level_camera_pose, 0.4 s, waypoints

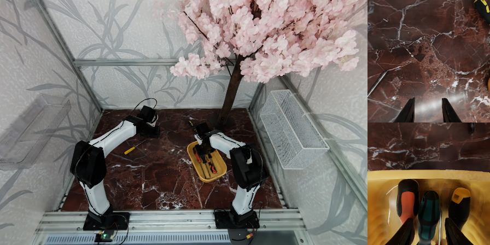R 108 845 473, -9 97 23, 93 0 38, 41. L -166 758 541, 21 90 38, 97 -15 -19, 35. Camera 884, 0 77 64, 100 0 0
R527711368491597523593500538041 L459689385521590538597485481035

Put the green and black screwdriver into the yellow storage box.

R527698371490597523592500538040 L459689385521590538597485481036
